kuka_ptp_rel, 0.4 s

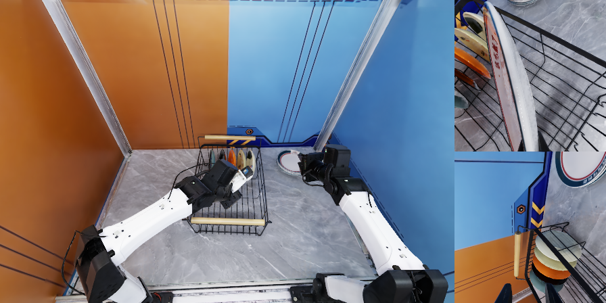R joints -1 73 66 -23 -10 84, 399 -283 294, 86 15 -48, -47 -8 -88, 26. L joints -49 91 84 -40 -5 15, 300 -16 246, 51 -45 -73, -81 -54 -24, 6. Camera -99 34 852, 70 -4 -71, -4 -100 1

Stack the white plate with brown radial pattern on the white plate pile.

R: PTP_REL {A1 6.88, A2 -5.28, A3 4.53, A4 -8.24, A5 -4.07, A6 -1.88}
R: GRIP(26.6)
L: PTP_REL {A1 6.08, A2 -5.65, A3 -8.82, A4 8.12, A5 8.12, A6 31.16}
L: GRIP(0.6)
